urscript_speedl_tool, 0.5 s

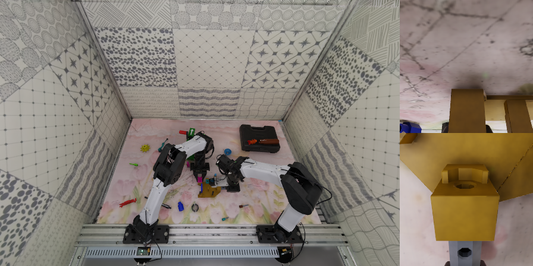R 173 859 326, -1 100 -1, -1 1 100, 15. L 13 848 368, 2 86 -50, 100 -1 2, 24. Camera 888, 1 77 64, 100 -2 0

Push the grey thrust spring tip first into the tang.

speedl(in_tool([-0.011, -0.003, 0.002, 0.01, -0.05, 0.01]), a=5) # right
rq_move(171) # right
speedl(in_tool([-0.006, -0.008, -0.003, 0.03, -0.02, -0.01]), a=5) # left
rq_move(157) # left
